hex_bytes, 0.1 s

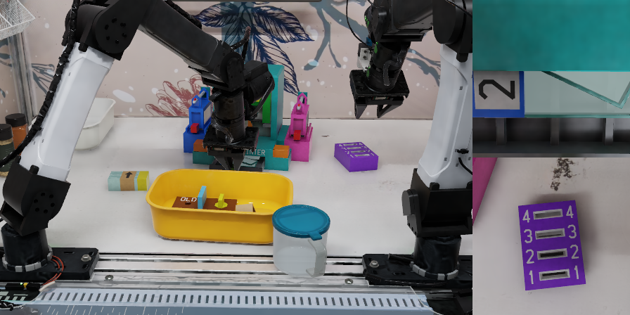R 268 327 1059, -4 85 53, 100 0 7, 43. L -5 444 1037, 6 95 29, 98 0 -20, 10. Camera 467, 0 37 93, 100 0 0

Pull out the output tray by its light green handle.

8008008008008008008FE7B981B7EC7EE70C7F6F29
